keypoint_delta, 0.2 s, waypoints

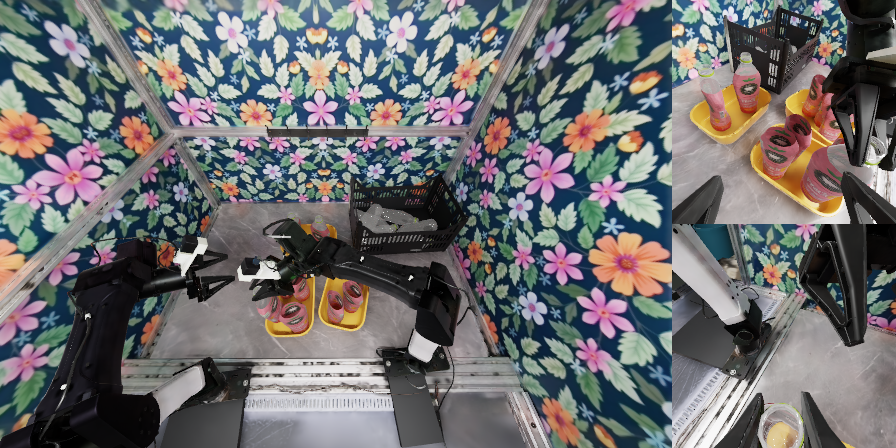R -211 534 206, -81 43 -39, -42 3 91, 27. L -300 511 265, 80 38 45, 54 -15 -83, 83. Camera 803, 0 78 63, 100 0 0

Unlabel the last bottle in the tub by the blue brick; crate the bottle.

R508477524476466520499467471 L500500500502499496498500504
